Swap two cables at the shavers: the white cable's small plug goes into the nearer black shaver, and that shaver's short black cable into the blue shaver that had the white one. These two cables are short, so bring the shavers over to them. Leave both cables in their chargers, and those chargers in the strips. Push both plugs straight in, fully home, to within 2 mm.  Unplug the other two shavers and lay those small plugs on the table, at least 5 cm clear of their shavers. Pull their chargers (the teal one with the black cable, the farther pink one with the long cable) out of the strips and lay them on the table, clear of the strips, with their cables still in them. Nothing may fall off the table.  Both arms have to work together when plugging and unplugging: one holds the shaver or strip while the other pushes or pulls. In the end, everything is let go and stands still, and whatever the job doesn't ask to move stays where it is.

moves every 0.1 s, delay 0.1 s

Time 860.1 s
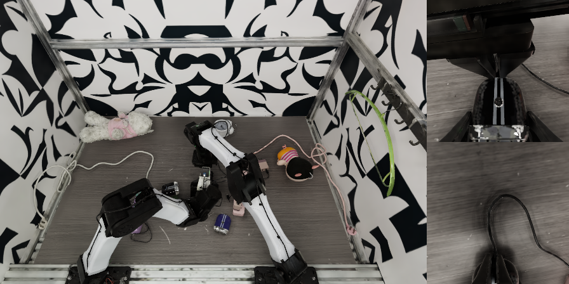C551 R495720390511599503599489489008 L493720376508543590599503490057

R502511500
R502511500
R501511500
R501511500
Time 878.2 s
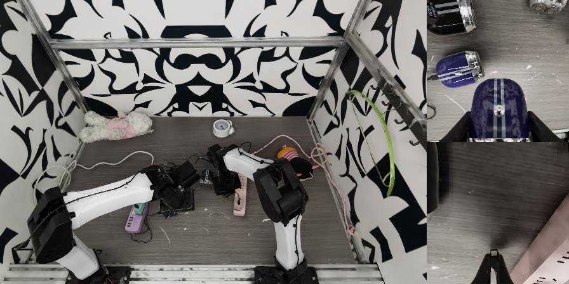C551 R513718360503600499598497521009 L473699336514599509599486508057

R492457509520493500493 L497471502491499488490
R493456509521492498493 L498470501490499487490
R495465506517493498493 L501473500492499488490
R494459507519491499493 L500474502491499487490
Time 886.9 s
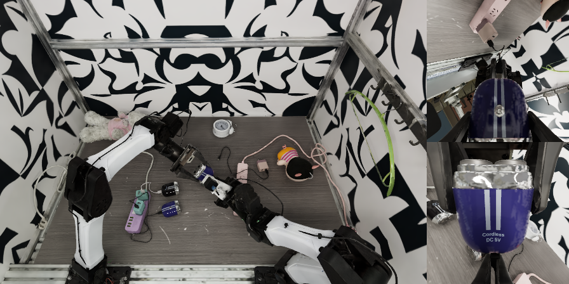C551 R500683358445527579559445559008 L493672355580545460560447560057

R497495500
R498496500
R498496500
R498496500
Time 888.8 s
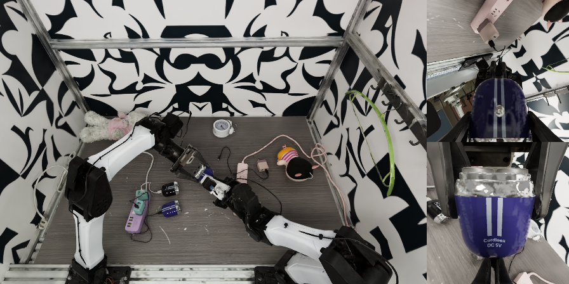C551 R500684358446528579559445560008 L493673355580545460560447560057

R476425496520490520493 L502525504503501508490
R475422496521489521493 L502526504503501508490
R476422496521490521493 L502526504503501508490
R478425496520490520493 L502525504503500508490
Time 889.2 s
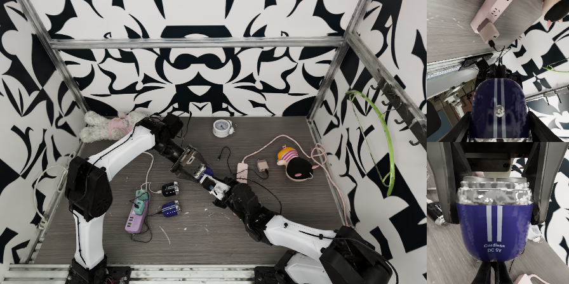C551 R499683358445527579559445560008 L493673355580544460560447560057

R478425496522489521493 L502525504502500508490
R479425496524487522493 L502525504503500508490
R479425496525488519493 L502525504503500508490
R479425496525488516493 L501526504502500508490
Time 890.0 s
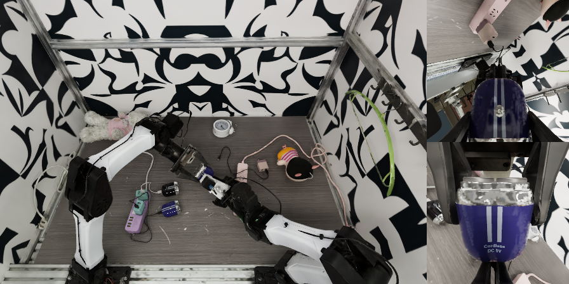C551 R500683358447530580558444559008 L493673355580544460559446560057

R476427495517490526493 L501526502502501509490
R477427494521487528493 L501526502502501509490
R478430495522488523493 L501525502502500508490
R480434497522489519493 L502523503502500508490
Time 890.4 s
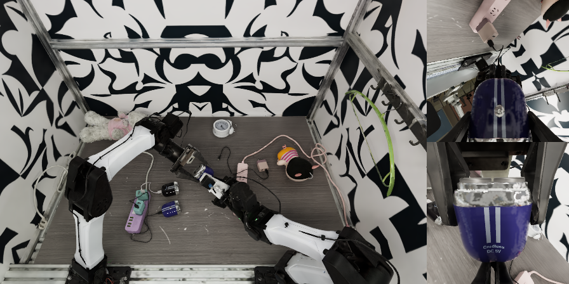C551 R499682358446529579560447560008 L493672355580544460559447560057

R485453499516492512493 L501516502502500506490
R490471501511495507493 L500509501502500504490
R495484502507497504493 L500504500501500503490
R500497502503499500493 L499499500501500502490
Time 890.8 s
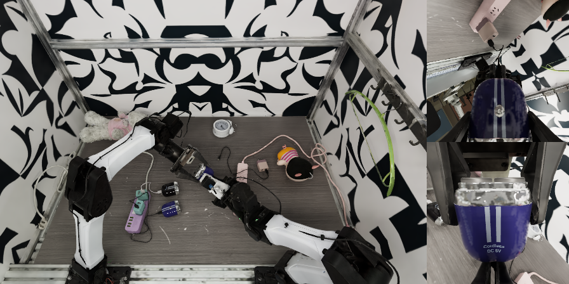C551 R499682358446529579560446560008 L493672355580544460559447560057

R500497502504499501493
R499496502504499501493
R499496502504499501493
R499496502504499501493
R499496502504499501493
R500497502504499501493
R500497501503499501493
R500498501
hold
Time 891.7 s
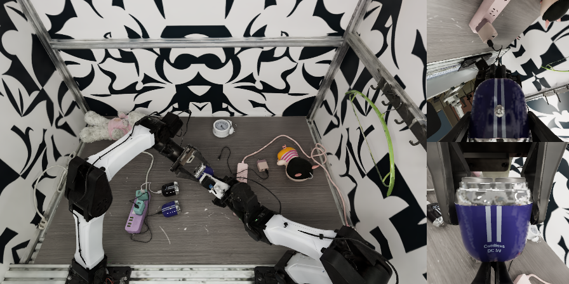C551 R499682358446527580559445559009 L493672355580544460559446560057

hold
hold
hold
hold
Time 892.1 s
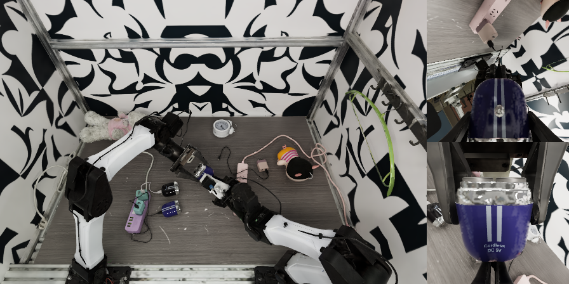C551 R499682358445526580559445559009 L493672355580545460560447560057

hold
R500498500
hold
R500498500500500500521
R500498500500500500521
R500498500500500500516
L502497499
L502497499
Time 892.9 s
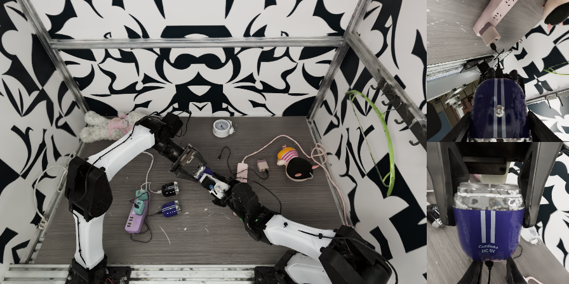C551 R499681358445525580559444558028 L492673355579547461561448560057

L502497499
L502497499
L502497499
R505501494 L501497499
R510500489 L501498499
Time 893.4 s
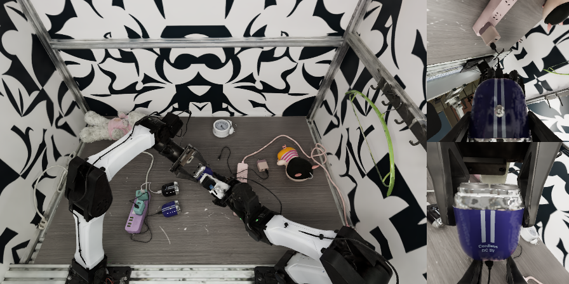C551 R499681358445525580559444558028 L492673355579547460561448560057

R514501485 L501498499
R515505482
R513509484498500499500 L501505498505501506490
R512521485496501497500 L500509497509503512490
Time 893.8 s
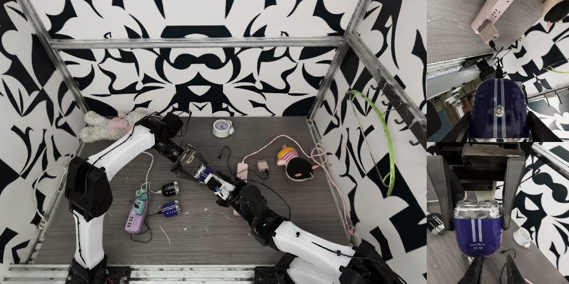C551 R503670354443514581563444554028 L493673355579547460561448560057

R512529487493500495500 L500512497514504517490
R512529488492500494500 L499510499517505518490
R516526489491500493500 L497511500519505518490
R519529489488500491500 L495512501520505519490
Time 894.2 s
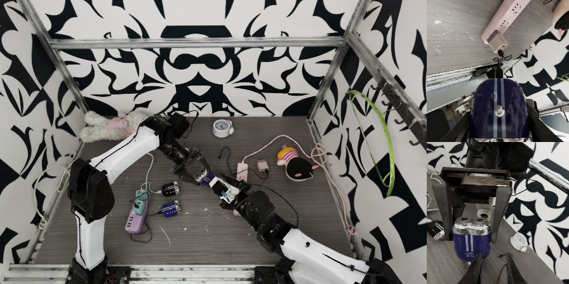C551 R504666350441508580564445553028 L494676353568563463572451549057

R522534490484500489500 L494513501521506518490
R522538491481500487500 L495510502523507517490
R521536491480499487500 L495507503525508515490
R520533490480499487500 L494505505527509514490
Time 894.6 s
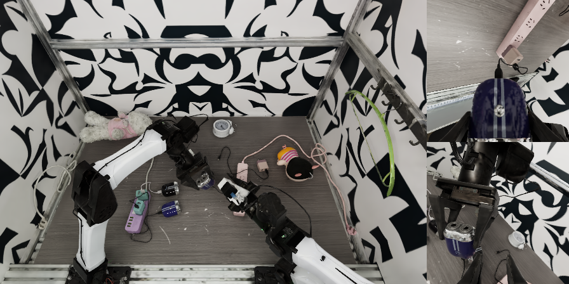C551 R511664347440512579563446555028 L495683350553580470584458536057

R520533489480498487500 L493503505527510512490
R520534487479497487500 L493501506528511510490
R520534487480497487500 L493500507529512508490
R519535486479496487500 L494499508530513507490
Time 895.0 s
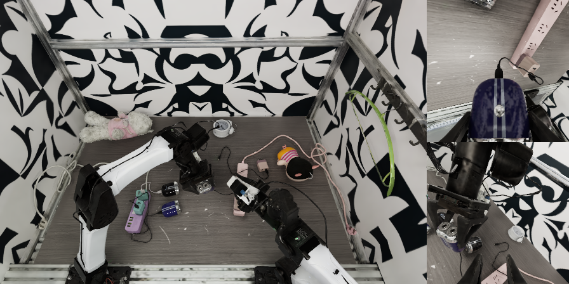C551 R518661345441519578562448559028 L495689348539590480592464517057

R519534484480496487500 L495498509530514505490
R519531484480496488500 L496498511530514504490
R512532485482496490500 L497497512530515502490
R505533488484496491500 L498497513530516501490
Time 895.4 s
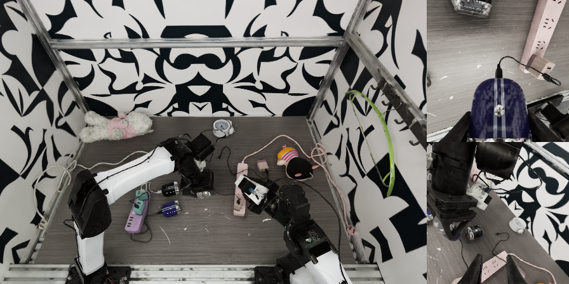C551 R524660343442527576558449563028 L494693345531595493595469495057

R501535490486497492500 L499496514530516500490
R502532493487498493500 L501495515530517498490
R502528495489499494500 L502494515530517496490
R502526495489499495500 L504492516531517495490
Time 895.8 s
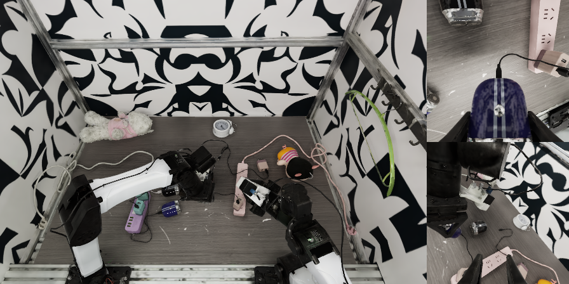C551 R523663342440532573555450567028 L493698343530595506592473472057

R503524496490500495500 L506491516530517493490
R503519497492501496500 L508489517530518492490
R502513498495500498500 L509489517530518490490
R502506499 L510488517530518489490
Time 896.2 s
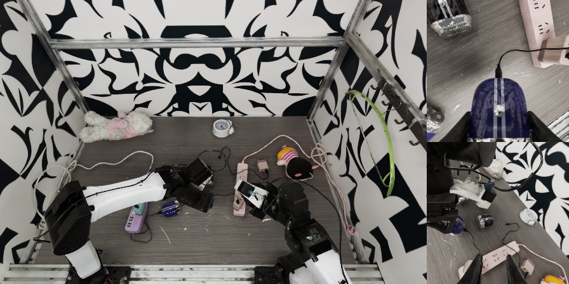C551 R523668341441540570553453571028 L492703341534592516584477451057

R502503500 L512486516530518487490
R501502500 L515483517529518485490
L516482517528519484490
L517481516527520483490
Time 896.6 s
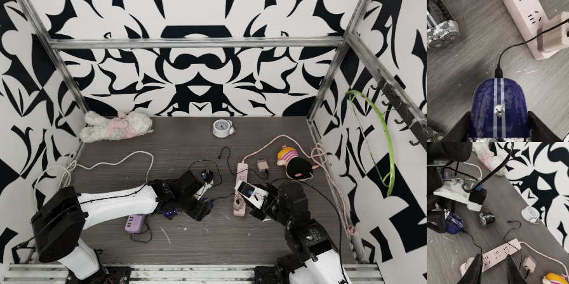C551 R524669340441541570553454571028 L491709340544587524572482433057

L518480515526521482490
L519479513525522481490
L519477514524522481490
L520476514523523481490
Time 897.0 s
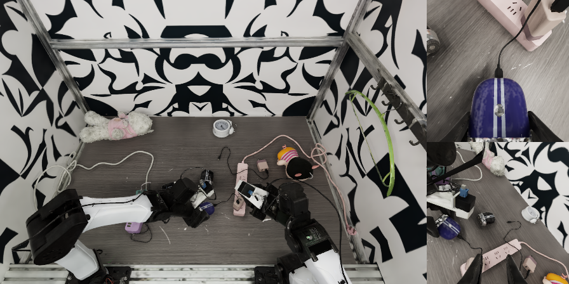C551 R524669340441541570553454572028 L492714338556580523554486417057

L520476512522525481490
L520479511520526482490
L519484508519527483490
L517490506518527484490
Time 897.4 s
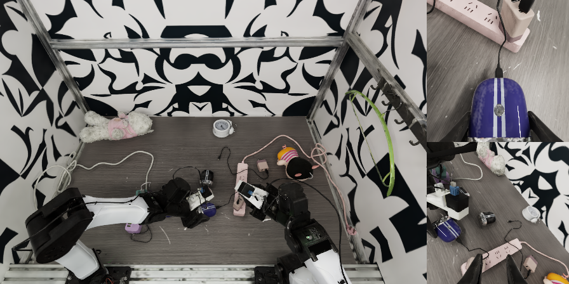C551 R524669340441541569552454572028 L494714339569570517533490406057

L515493503517528485490
L514493502516528485490
L513495503513523487490
L512496504511517489490
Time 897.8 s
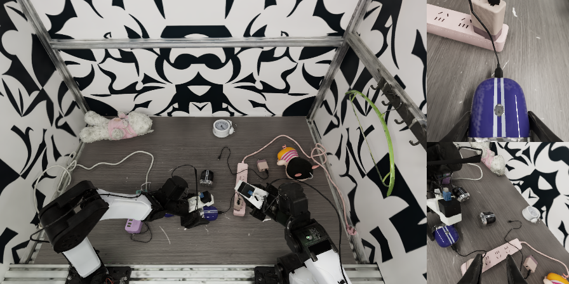C551 R524669340441541570552454572028 L495719337576565503508494401057

L512495506509512491490
L511493509508509492490
L510492511507506493490
L508495512506504495490
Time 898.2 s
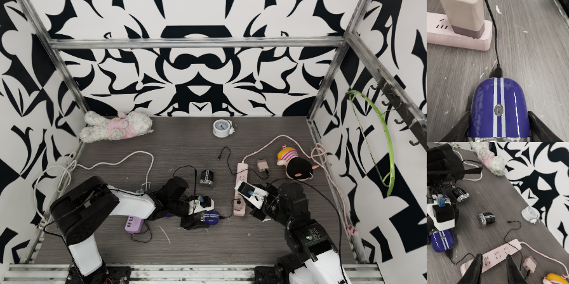C551 R524669340441540570553454571028 L497721335579562496498496400057

L506498511505502497490
L505500511504501498490
L503503511503500499490
L502503510
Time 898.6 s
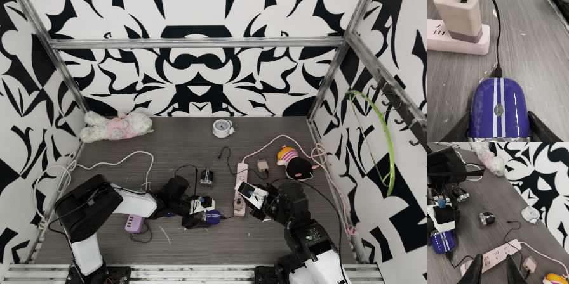C551 R524669340441540570553454571028 L498721336580560494495497400057

L501502510
L500502509502498500490
L499502509502498500490
L499502509502498500490
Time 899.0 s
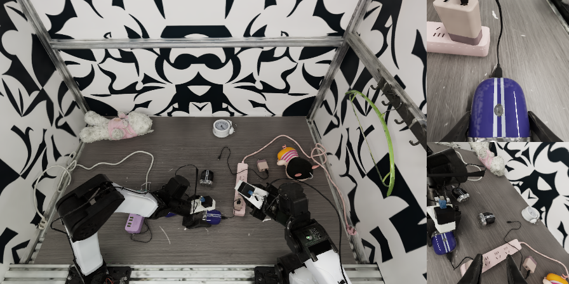C551 R524669340441540570553454571028 L498721336580560494495497400057

L499502509502498500490
L499502509502498501490
L499502508502498501490
L499502507502498501490
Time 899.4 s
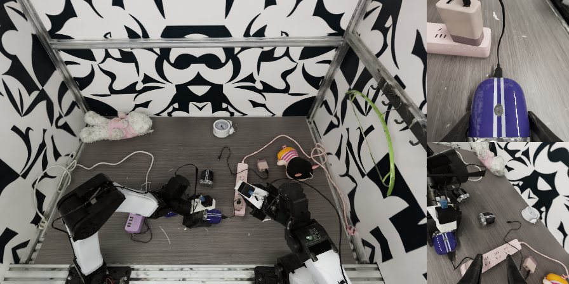C551 R524669340441540570553454571028 L499721337581559494495497400057

L498502505
L498502504
L499502502
L499502501
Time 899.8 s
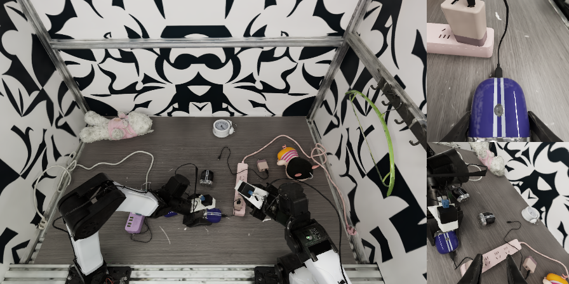C551 R524669340441540570553454571028 L499721338581559495495498400057

hold
hold
hold
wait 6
L499499499499500501532
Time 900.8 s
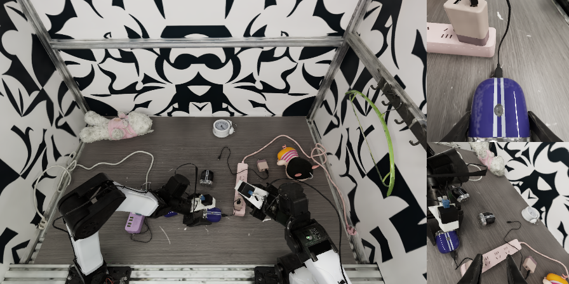C551 R524669340441540570553454571028 L499721338581559496496499400057

L499497499499500501532
L499496499499500500527
L501492498
L502479498502501496500
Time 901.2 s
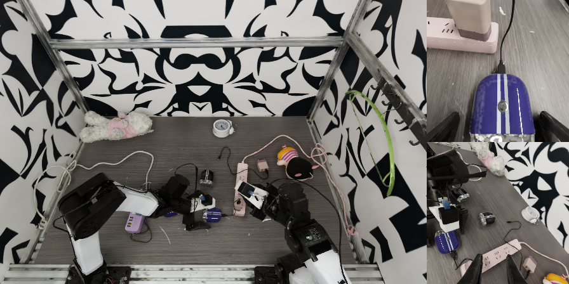C551 R524669340441540570553454571028 L498722339579561497497499400087

L502467498505501493500
L502453498508501490500
L504439498511502486500
L507445499510503487500
L503445499509501489500
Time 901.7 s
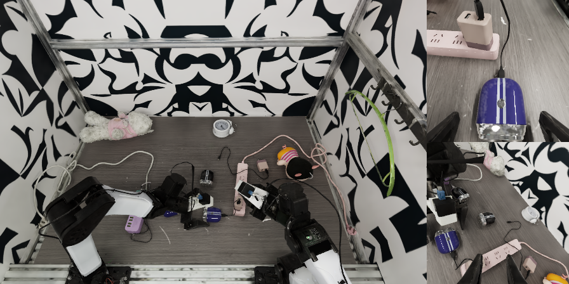C551 R524669340441540570553454571028 L497713339582557503499507400087

L497446498508499491500
L496452496507499492500
L487455497504494497500
L478463498500488503500
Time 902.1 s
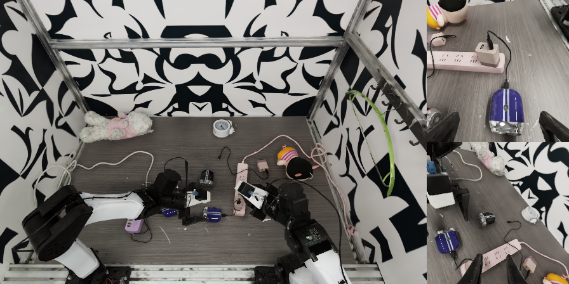C551 R524669340441540570553454571028 L495702340584554510503514401087

R487504493502499498472 L472468497497485506500
R475508485505498496472 L470470498496484506500
R471510482506498495489 L474476498495486506500
R475509486508502495500 L474480498494486506460
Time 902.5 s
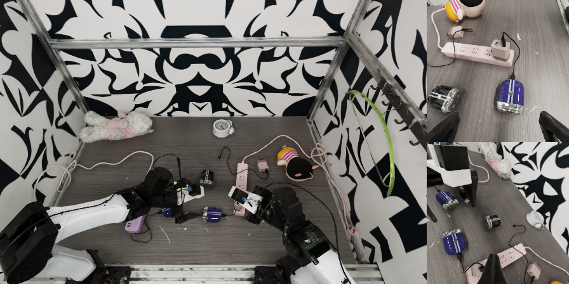C551 R515672333435541564542450576000 L486696340576562522518513402087

R478506492509507495500 L476477499495486506460
R479504495509507496500 L479471500497487503476
R476505498509508497500 L480468502498486502500
R475505501510508497500 L478469502497485502500
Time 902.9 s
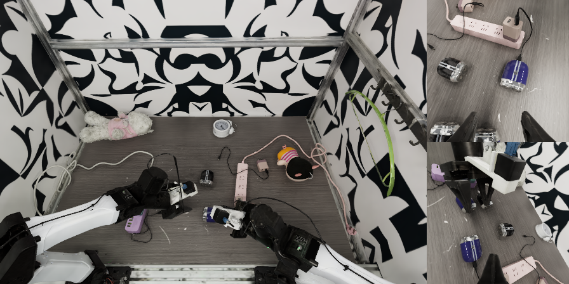C551 R505676327435542564536442573000 L478695340564571528530510405046

R474503500510507498500 L480472501497486502500
R470501500511505499500 L478473501496486501500
R468499501512504500500 L477473501496485501500
R468498501511503501500 L479474500496486501500
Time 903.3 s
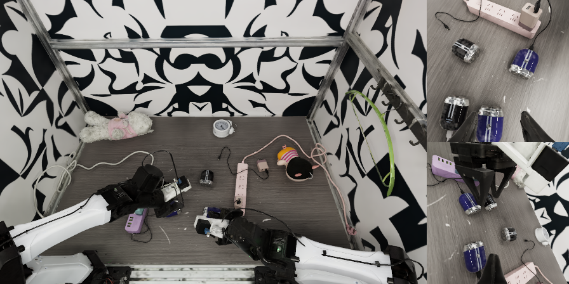C551 R495682325438542567530434569000 L469693341552578534544509411046

R465498501511502500500 L479472500496486500500
R462497502512500500500 L479473500496486500500
R462493501512500501500 L479474500496486500500
R457489501512499502500 L479474499496486500500
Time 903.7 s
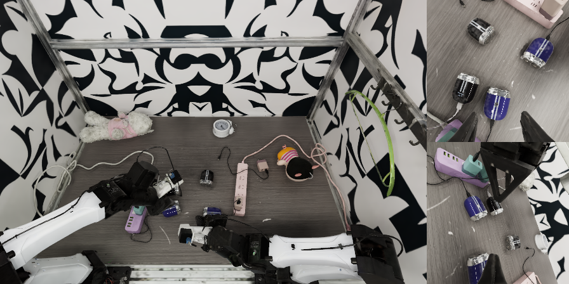C551 R485690324441543569521426564000 L461691342541584536556508418046

R453485500512498503500 L478474498495485500500
R455485500511498503500 L479475498495486499500
R455489499511497501500 L478476498495486499500
R454492499512497500500 L477478498494486499500
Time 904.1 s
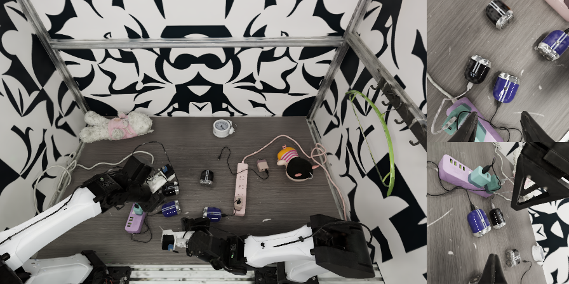C551 R472691323440539570516420558000 L454688343530589535568506427046

R456493499511497500500 L479480497495487499500
R456496500511497499500 L479483497494486499500
R455496502511497499500 L479486496493486499500
R457496503510497499500 L480488497494486498500
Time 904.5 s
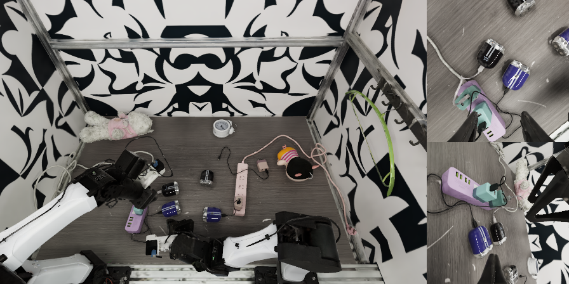C551 R459694324438536570509415551000 L445686343521592532578504437046

R456498505510497498500 L480489498493486498500
R456500508510496497500 L480491498492486498500
R458500509510496497500 L483491499493487498500
R459503511510496496500 L487498497492489499500
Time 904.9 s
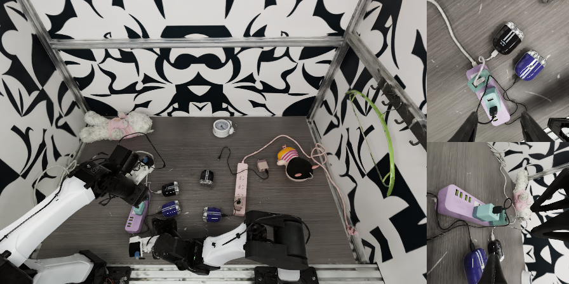C551 R446697325437532570503410544000 L436687344512596526587502450046

R462504512509496496500 L492504496491492499500
R463503512508496497500 L494506497491493499500
R471502509506497497500 L498502498494495498500
R479505505505497497500 L502501499495497498500
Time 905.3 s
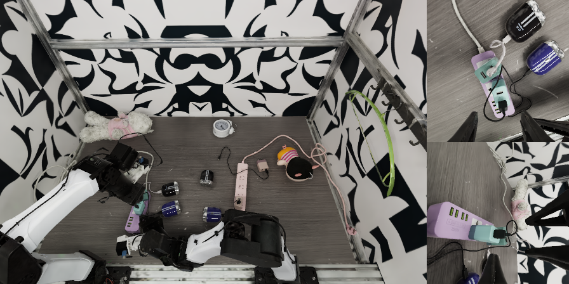C551 R436699329436530570497407538000 L432693343506599515590501457046

R484507503503498497500 L505502499496498497500
R487511503502499497500 L506503500496499497500
R489511503502499498500 L506502500497499497500
R490509503 L507500500497499497500
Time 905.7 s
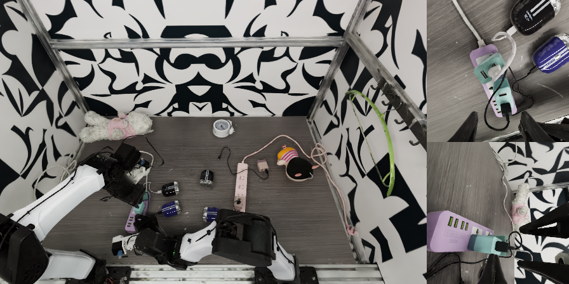C551 R433701330436531570494407535000 L431696343503600508590501457046

R491508503501499498500 L507500500498499497500
R490506503 L507499500498499497500
R489505502501500499500 L507499500499499497500
R491507502 L507498500499499496500
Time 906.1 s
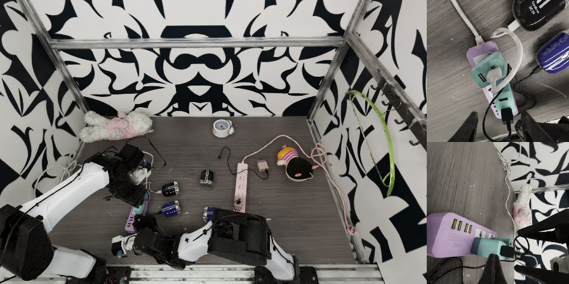C551 R432703330435531570493407535000 L431699342501600503590501457046

R493508501 L507495500500499496500
R495506501 L507493500501499495500
R495504501 L507492501502499495500
R495503501 L508492501502499495500
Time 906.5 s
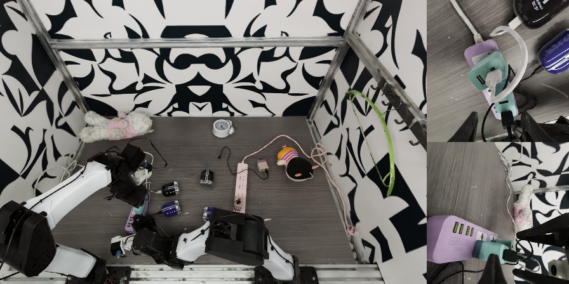C551 R431704330436532570492407535000 L431700342500600502590501457046

R495503501 L507491501502499495500
R495503501 L507492501502499496500
R497503500 L506492501502499496500
R499503500 L505493502502499497500
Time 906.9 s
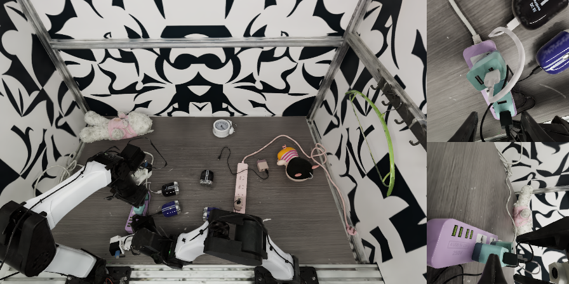C551 R430704331436531570492406534000 L432700342502600502591499458046

L503494501502500498500
L502496501
hold
hold
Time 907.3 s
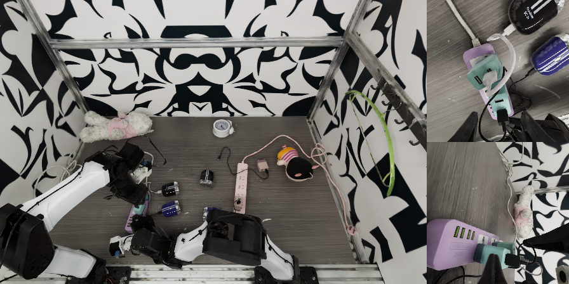C551 R430705331436532570491406534000 L433698343504600504591498459046

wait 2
L499502498499493501500
L499503496499486501500
L499504494499480502500
L498505492499477502500
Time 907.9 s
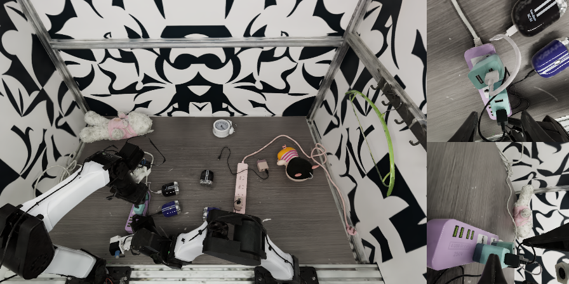C551 R430705331436531570492406534000 L433698343504600504595497468046

L497506492498483502500
L496507493498489502500
R497508503500499498500 L496518493493495505500
R495516505500499497500 L496528493488497507500
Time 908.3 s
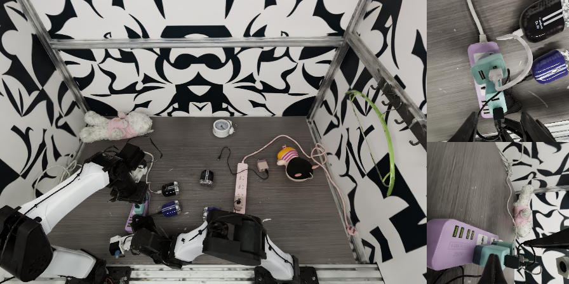C551 R430705331436531570491406534000 L433698342504600505598497481046

R493522506500499496500 L495536492484499509500
R494523507499499496500 L496539492483500509500
R494517505 L496531494487500507500
R494511503499499499500 L497524496490500506500
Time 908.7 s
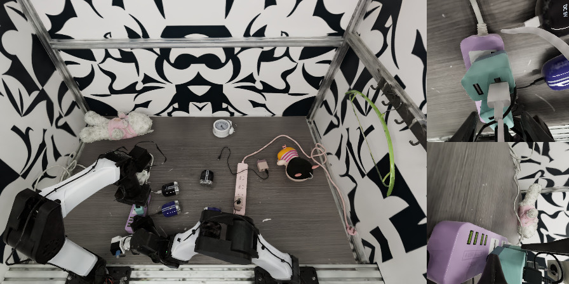C551 R429713333439535571487407534000 L433707341498599490598501482046

R495506501 L498515498494500504500
R497502499 L498510499496500503500
R499504498499498499500 L498506499498500503460
R501507498499498497500 L498506499498500502460
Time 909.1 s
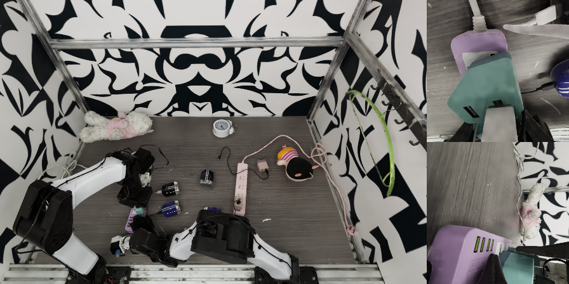C551 R428714334439535571486407534000 L433710341496599486598502482038

R505517497498497494500 L498506499498500502463
R508527495497497490500 L498506498498501502463
R513537494495497487500 L498506498498501502464
R518547492494496483500 L498506498
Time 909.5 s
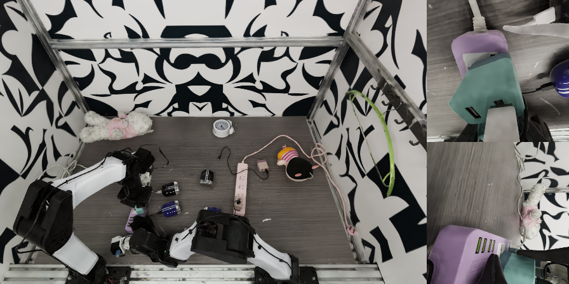C551 R428714334439535571486407534000 L433710341496599486598502483038

R532572488492495473500 L498506498
R547596484489495463500 L498506498
R562614479486494455500 L498503498
R577633475483493447500 L499501498
R587642472482493442500 L499498499500500498490
R596651470480492438500 L499495499500500494490
R595649470480492438500 L500493499500501490490
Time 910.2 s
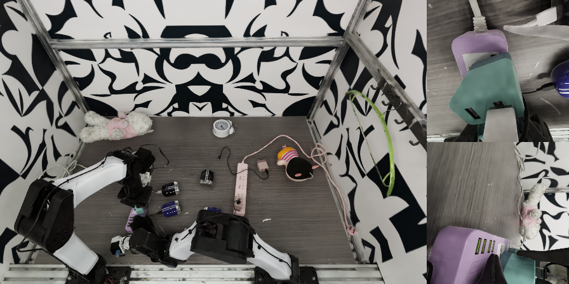C551 R428715334439535571486407534000 L433710341496599485598502483038

R595648470480492439500 L501491499500501486490
R595647470480492439500 L502489499501502484490
R595647470480492439500 L503488499501502483490
R596649469480492439500 L505487499502502485490
